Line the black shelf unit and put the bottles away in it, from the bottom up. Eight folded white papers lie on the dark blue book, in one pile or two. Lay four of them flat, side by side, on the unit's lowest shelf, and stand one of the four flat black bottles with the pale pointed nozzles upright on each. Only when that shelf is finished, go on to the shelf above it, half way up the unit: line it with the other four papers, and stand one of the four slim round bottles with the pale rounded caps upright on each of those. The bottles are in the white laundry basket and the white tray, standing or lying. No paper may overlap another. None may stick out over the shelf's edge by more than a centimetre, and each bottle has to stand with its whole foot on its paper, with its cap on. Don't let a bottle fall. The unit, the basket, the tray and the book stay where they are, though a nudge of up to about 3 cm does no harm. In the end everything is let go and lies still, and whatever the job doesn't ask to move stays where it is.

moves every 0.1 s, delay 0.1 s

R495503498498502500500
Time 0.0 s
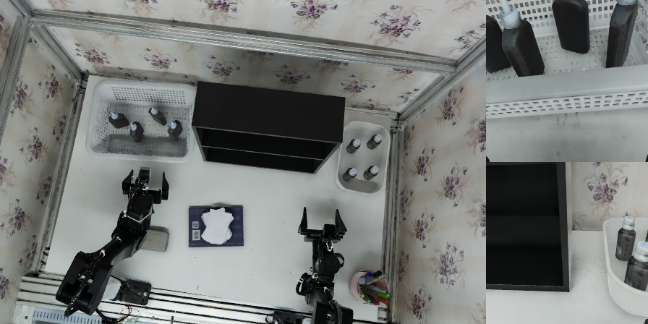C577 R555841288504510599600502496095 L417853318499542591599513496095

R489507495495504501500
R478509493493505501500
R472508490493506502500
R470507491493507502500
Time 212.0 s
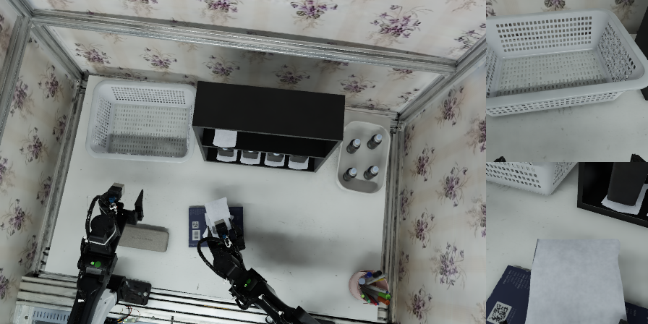C577 R477848278469545584594500534066 L409824299517543589598500481075

R518464521500512501500
R518463521501511502500
R519461522501511502500
R519460522501511502500
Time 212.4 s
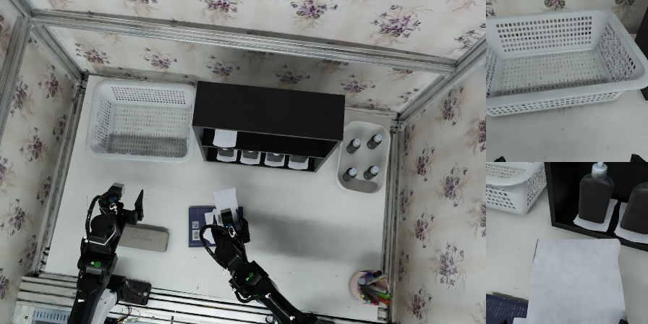C577 R482838285479546586597499525066 L409824299517543589598500481075

R518459522501512502500
R518459521502511502500
R518462521501511502500
R519465521501512501500
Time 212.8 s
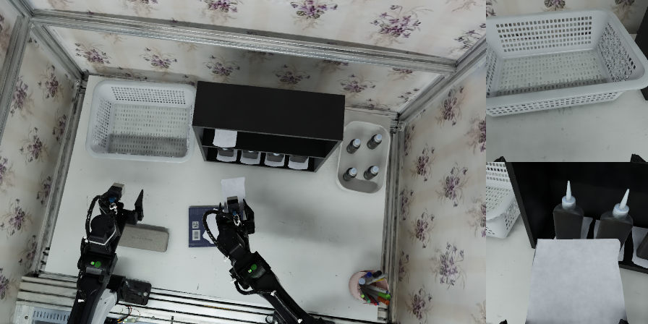C577 R487827292487547587599498515066 L409824299517543589598500481075

R518466522500512501500
R517470523500512501500
R516475525499512501500
R516477525500512501500
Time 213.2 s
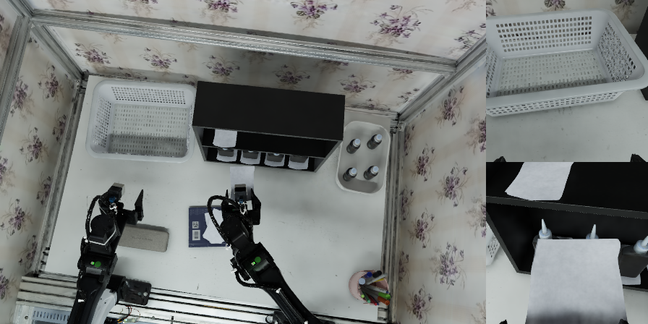C577 R493815299496547588600499506066 L409824299517543589598500481075

R512481524500511501500
R509486522501509502500
R506491519501508502500
R505494517501507502500
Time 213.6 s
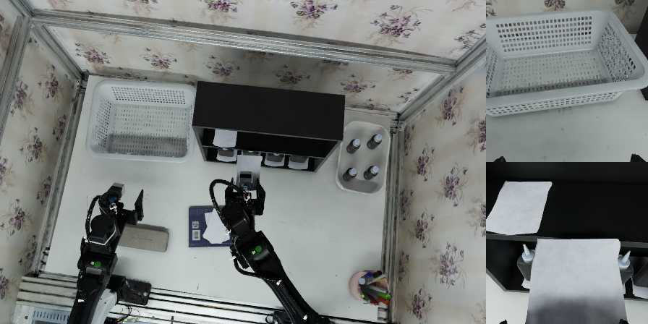C577 R496810305503548588600498497066 L409824299517543589598500481075

R503494514502506502500
R502495514503505502500
R501496514503504502500
R501497516504503502500
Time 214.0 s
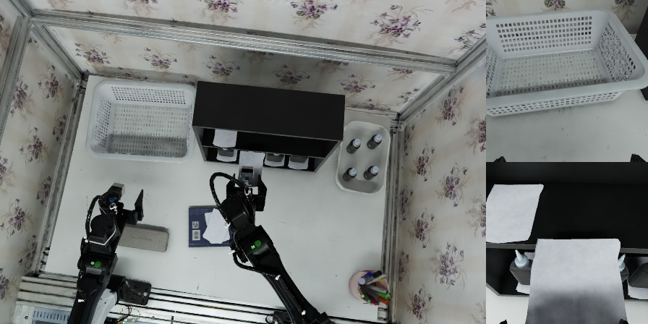C577 R497809308506550587600497494066 L409824299517543589598500481075

R500497517504503503500
R499496516504502503500
R497493514505502503500
R495492512505501503500
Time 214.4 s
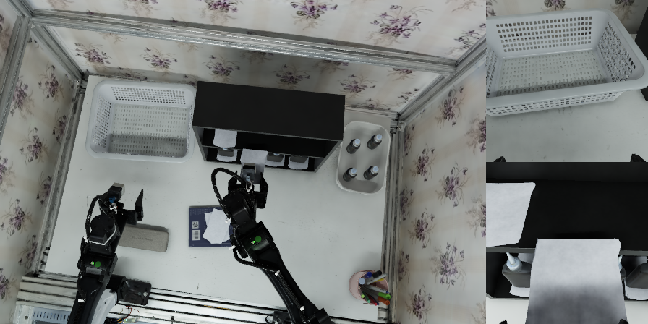C577 R499811310508551586600497492066 L409824299517543589598500481075

R494491511505501504500
R494491511505501504500
R495492510505501503500
R495493509505501503500
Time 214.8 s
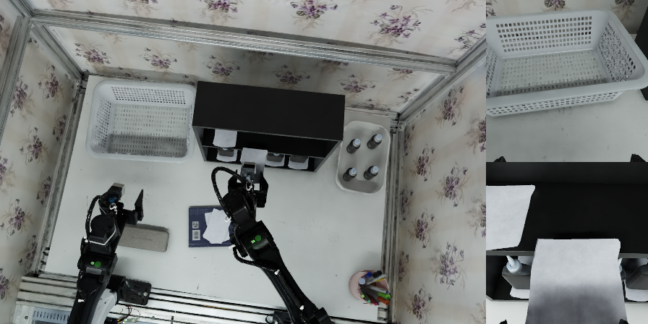C577 R499811311508550586600497492066 L409824299517543589598500481075

R496494508504501503500
R497493506504501502500
R498494504503501502500
R500496502
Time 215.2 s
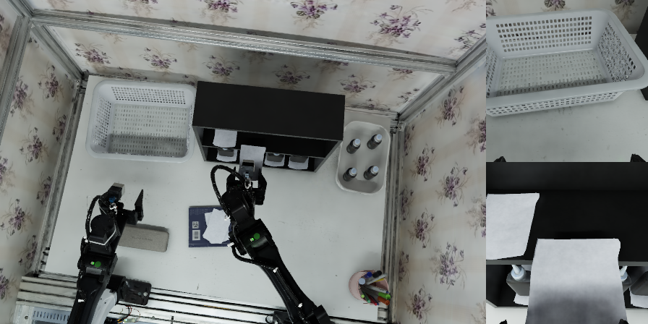C577 R497810312507548587600499492066 L409824299517543589598500481075

hold
hold
hold
hold
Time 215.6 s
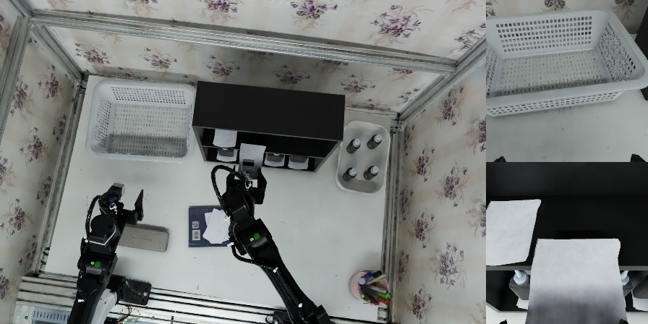C577 R497809313507547588600500492066 L409824299517543589598500481075

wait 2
R500501506
R499501512501499500500
R501503521
R502505526500497500500
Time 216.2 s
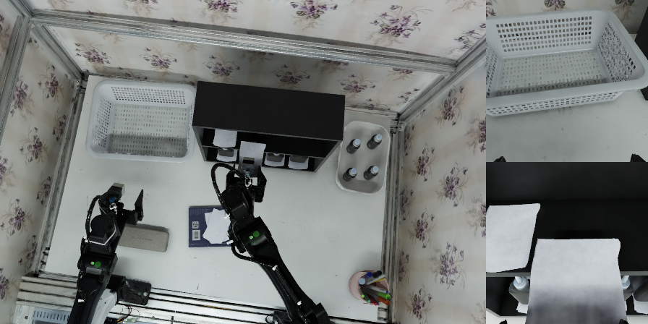C577 R497809315508546588600501490066 L409824299517543589598500481075

R501505530500496500500
R499506531500495500500
R498506530499494499500
R497507527499494499500
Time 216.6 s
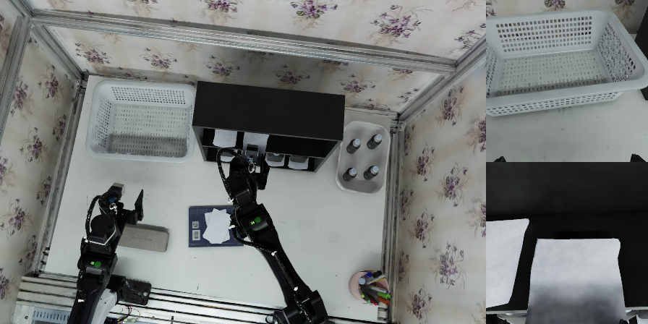C577 R500811325509546588599501489066 L409824299517543589598500481075

R497505520499494499500
R496505516499494499500
R496504514499494500500
R496503513500494500500
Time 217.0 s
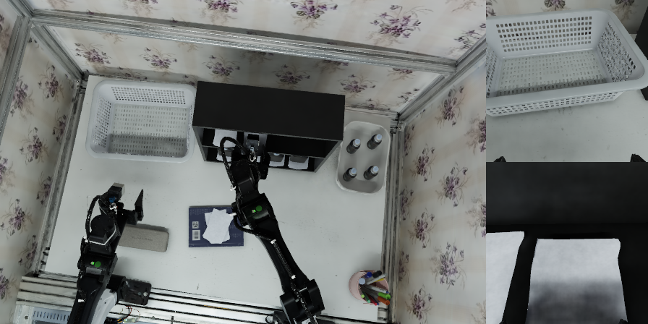C577 R500813332508547588600500491066 L409824299517543589598500481075

R496504511499495499500
R496504509499495499500
R495505508499495499500
R496507506499495499500
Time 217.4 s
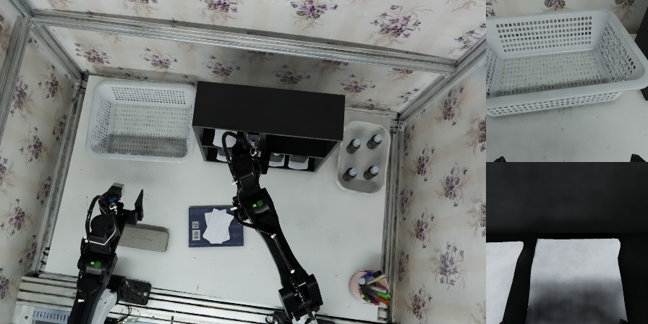C577 R500814335507547588600501492066 L409824299517543589598500481075

R497508507499496500500
R496507507500496500500
R495505505500496500500
R495502503500496500500
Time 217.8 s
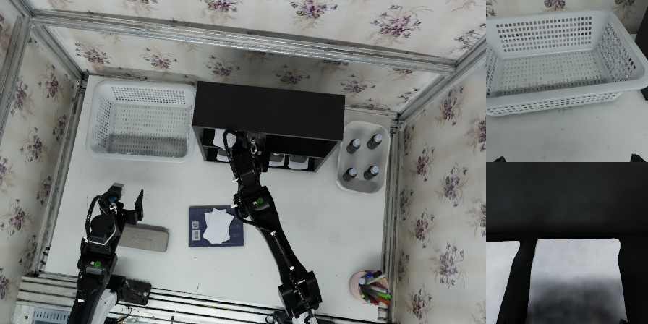C577 R501816337506547588600500493066 L409824299517543589598500481075

R495501502500497500500
R496501501500497500500
R496501501500497500500
R496501501500497499500
R497502500
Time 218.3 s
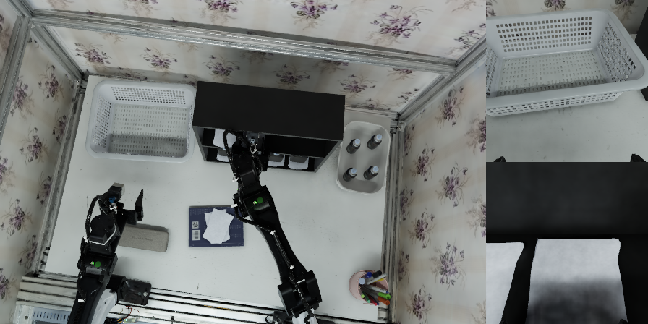C577 R500816337505547588600501494066 L409824299517543589598500481075

R499502500
R500502500
R500503500
R500503500
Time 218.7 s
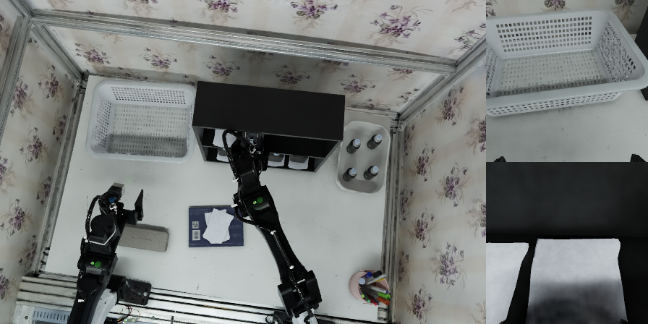C577 R499815338503547588600500496066 L409824299517543589598500481075

R501502500
R501502499
hold
hold
R501501499499500500514
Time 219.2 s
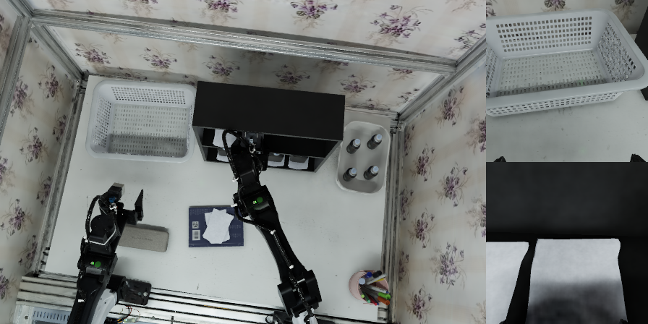C577 R499816338503547588600500496066 L409824299517543589598500481075

R501501499499500500508
hold
hold
hold
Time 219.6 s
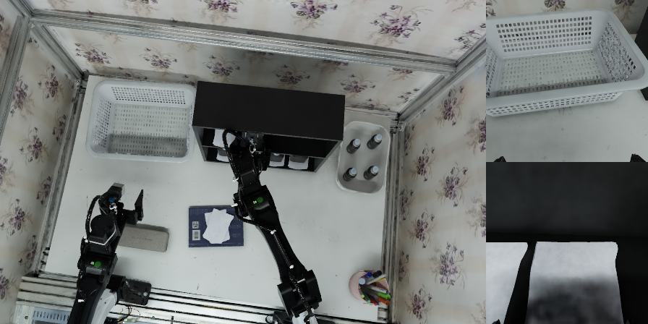C577 R499816338504547588600500496074 L409824299517543589598500481075

hold
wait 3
R500497499500500501500
R500492498501500501500
R501485497503501501500
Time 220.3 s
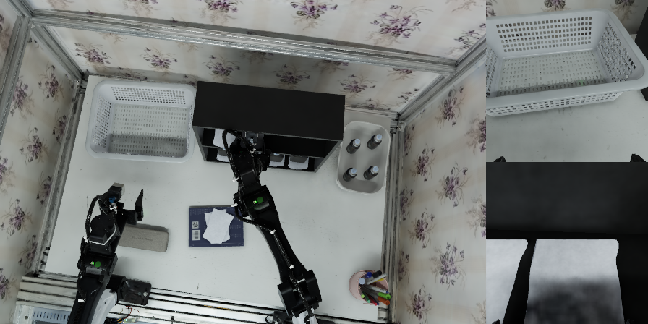C577 R499816338503548588600500496074 L409824299517543589598500481075

R502478496504501502500
R500479481501501500500
R498480467499501499500
R499479457499503499500
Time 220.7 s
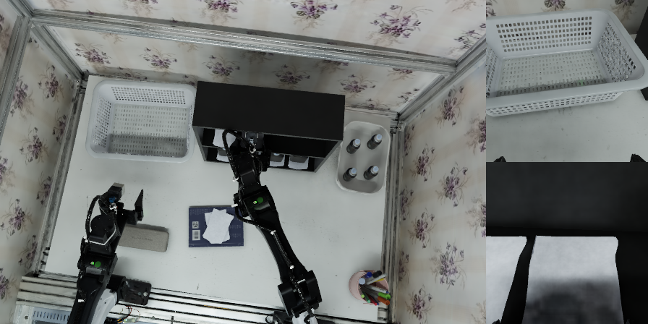C577 R500817336504549587600499496074 L409824299517543589598500481075

R497478454501506499500
R493487456502508500500
R493498458502511500500
R492509461501511500500
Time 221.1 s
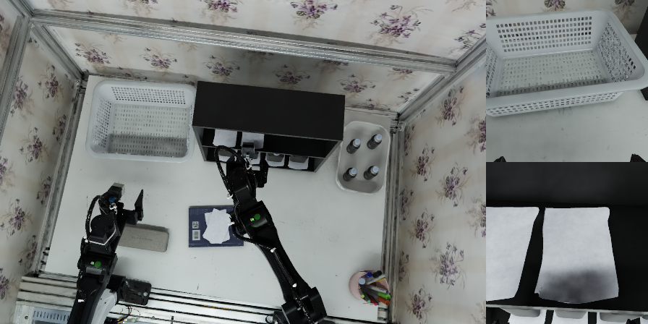C577 R497814323506550586600497495074 L409824299517543589598500481075

R492512463501512500500
R492510465503512501500
R493508465504512501500
R493508466504512502500
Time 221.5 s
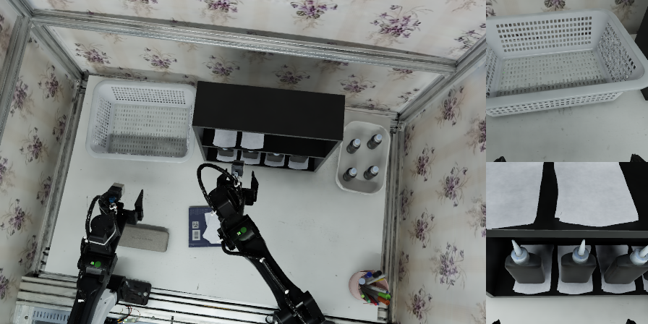C577 R491823312513553584599495489074 L409824299517543589598500481075

R493508467504511502500
R493511468504511501500
R494516468504511500500
R493519469504510499504
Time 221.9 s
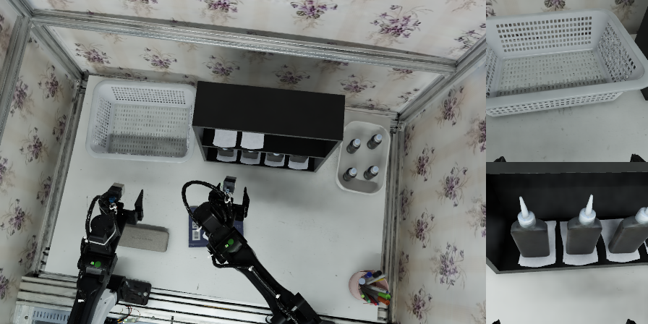C577 R486830302517554583598495483074 L409824299517543589598500481075

R493523469503510499500
R493525470503510498500
R494527469503510498500
R495528468503509497500
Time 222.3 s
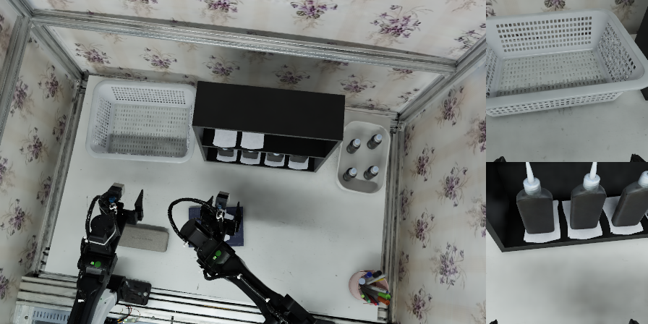C577 R481837292521553582597496478077 L409824299517543589598500481075

R495526467504509497500
R494524468505509498500
R494524469505509498500
R493523472506508499500
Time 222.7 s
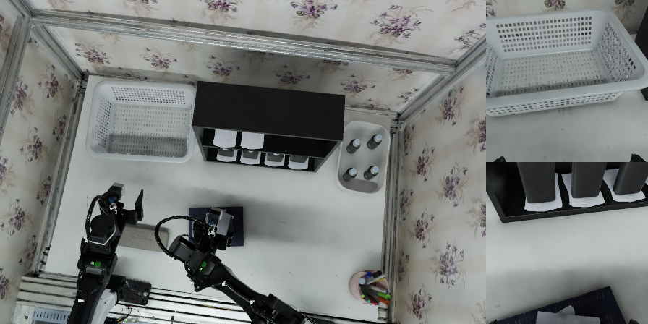C577 R476846282524553581596496473077 L409824299517543589598500481075

R491519476506508500500
R494509485507506501500
R496506490507506501500
R499505492507506500500
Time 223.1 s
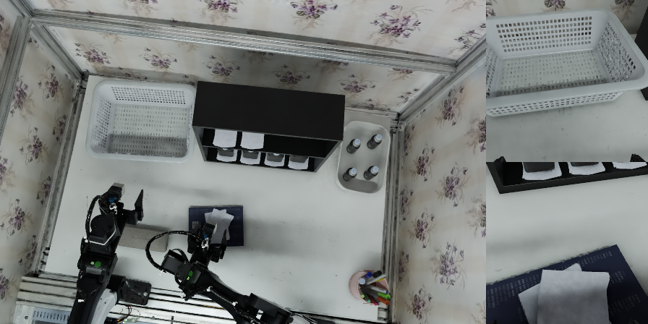C577 R472854274527552581595499469077 L409824299517543589598500481075

R499508492506505499500
R498508492505504497500
R500504493505503497500
R501501497505502497500
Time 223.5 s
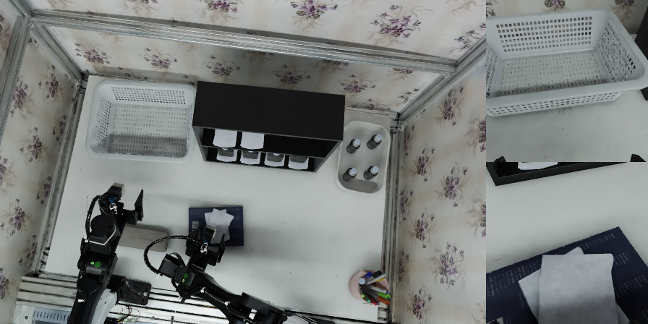C577 R470859272529552581594502465077 L409824299517543589598500481075

R503500498505502497500
R504501499505501496500
R504504499504501495500
R503505499504501495500
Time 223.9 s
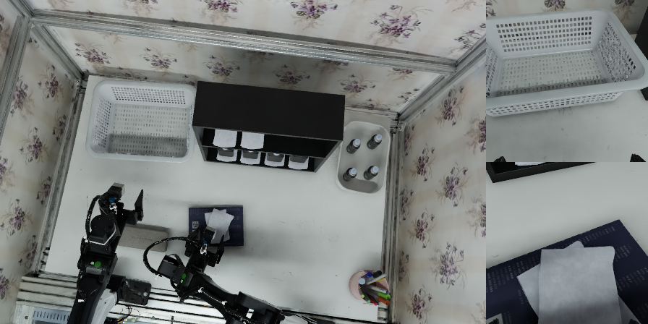C577 R470861271530552580593503464077 L409824299517543589598500481075

R503503499504501496500
R502499499504500496500
R502496499505500497500
R502495499505500496500
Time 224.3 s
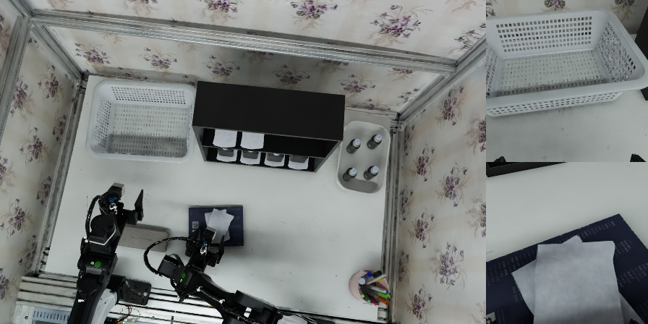C577 R470863271530552580593502463077 L409824299517543589598500481075

R503495499504500496500
R503495499504500496500
R503497499503500496500
R504498499502500496500
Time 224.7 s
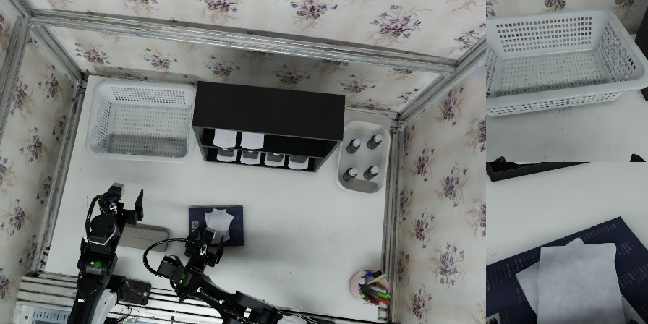C577 R470862271530549581593503464077 L409824299517543589598500481075

R504500499501500497500
R503501499
R502501499
R502502499
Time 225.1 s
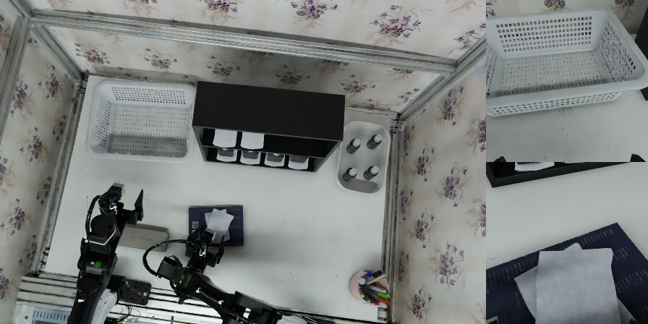C577 R470861271531547582593502464077 L409824299517543589598500481075

R501502499
hold
hold
hold
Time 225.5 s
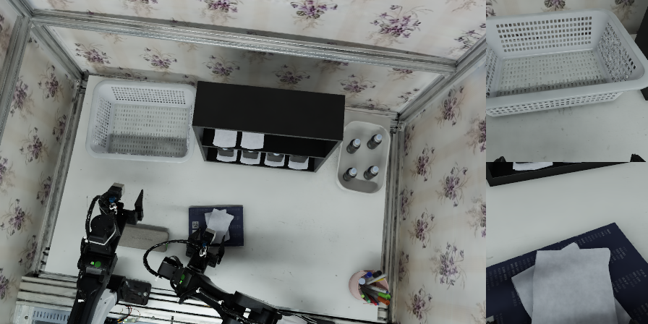C577 R471862271532547582593501463077 L409824299517543589598500481075

R501503501
R502506503
R502509503
R500509505
R499509505
R498508505
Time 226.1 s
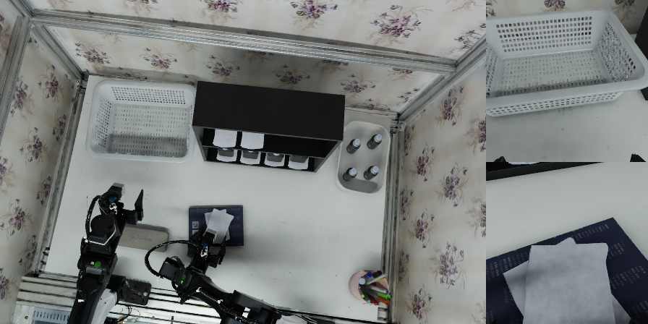C577 R471864271532547582593500464077 L409824299517543589598500481075

R498508504
R498506504
R499503503
R499501503
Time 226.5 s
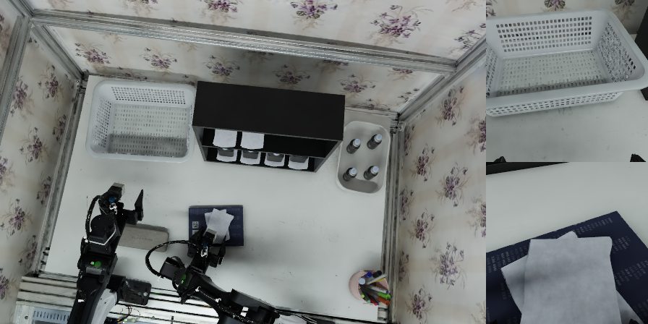C577 R471866271532547582593500464077 L409824299517543589598500481075

R499500503
R499500503
R499500503
R499500503
R500500503
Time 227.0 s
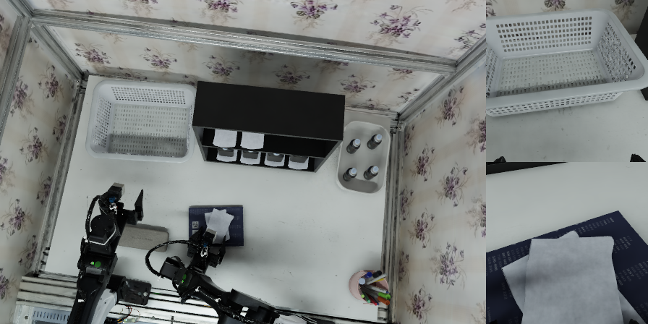C577 R471867271531547583593500464077 L409824299517543589598500481075

hold
hold
hold
hold
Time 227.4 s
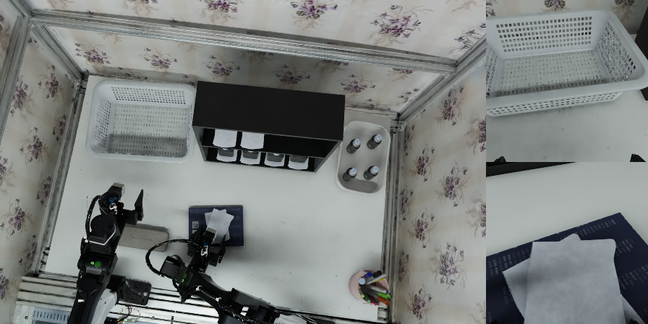C577 R471867272531547583593501464077 L409824299517543589598500481075

hold
R500501499499501500495
R500501499499500500495
R499500499499500500495
R499500499499500500495
R499500499500500500495
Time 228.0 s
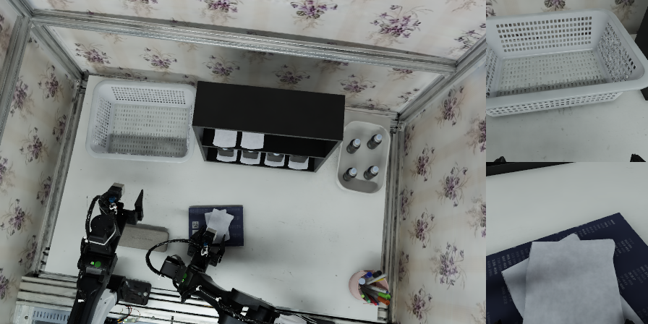C577 R471867272532547583593500464071 L409824299517543589598500481075

R499500500500500501495
R498500500500500501495
R498500500500500501495
R498500500500500501495
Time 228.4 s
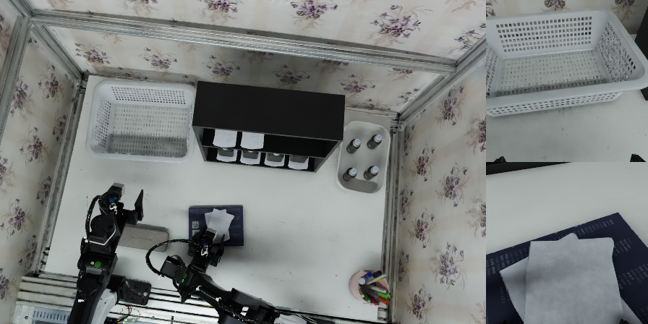C577 R471867272532547582593500464066 L409824299517543589598500481075

R498500500500500501495
R498500500500500501509
R497492501501500503500
R495483502502500505500
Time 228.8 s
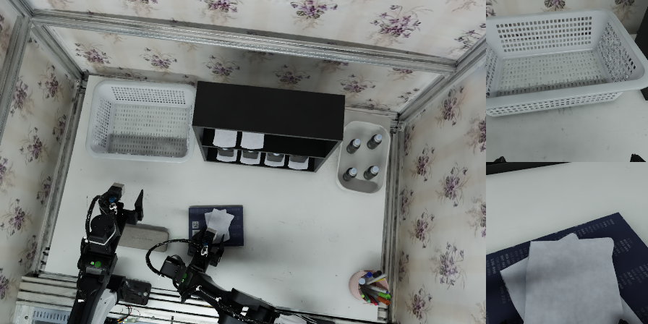C577 R471867272532547582593500464065 L409824299517543589598500481075

R496473505503499507500
R496462507504498508500
R503453512504497507500
R511451515503497505500
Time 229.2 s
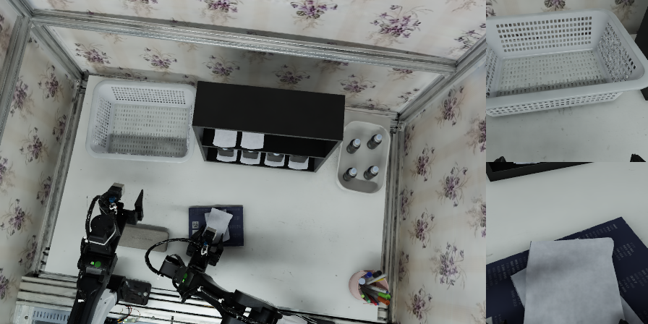C577 R470862273529548583593505465066 L409824299517543589598500481075

R520455517502496501500
R523459518502496499500
R524462517502495497500
R523462517502495498500
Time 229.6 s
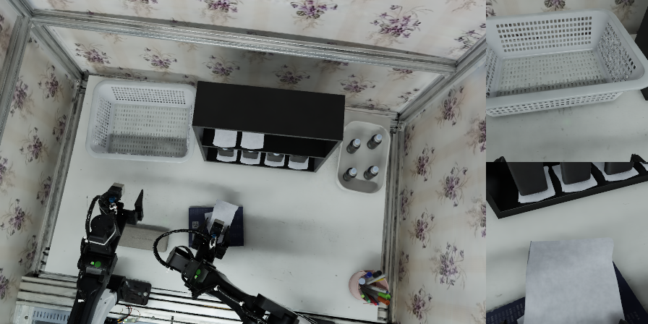C577 R476850278526548584594508466066 L409824299517543589598500481075

R523462517502495498500
R523461518502494498500
R523461518503494498500
R524461517503494498500
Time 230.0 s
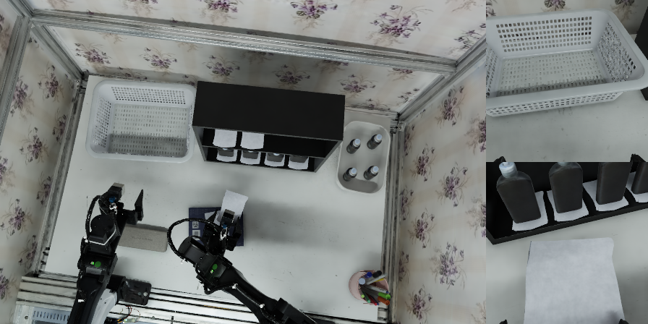C577 R484840284525548584595507468066 L409824299517543589598500481075

R523461517504494498500
R523462517504494498500
R523462517504493498500
R523462517504493498500
